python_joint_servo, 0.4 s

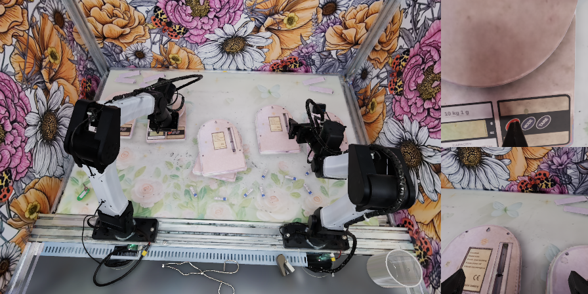R joints -4 90 21 50 -14 -1, 388 -289 115, 94 18 -30, 18 -98 -5, 93. L joints -15 108 70 -38 -3 -14, 380 214 46, 25 -1 -97, -1 -100 1, 0. Camera -167 -12 842, 51 2 -86, 4 -100 0
right.servo_j([-0.070, 1.563, 0.361, 0.880, -0.246, -0.020])
right.gripper.move(0.093)
left.servo_j([-0.261, 1.886, 1.225, -0.658, -0.046, -0.238])
left.gripper.move(0.000)

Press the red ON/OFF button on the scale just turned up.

left.servo_j([-0.261, 1.907, 1.188, -0.617, -0.049, -0.238])
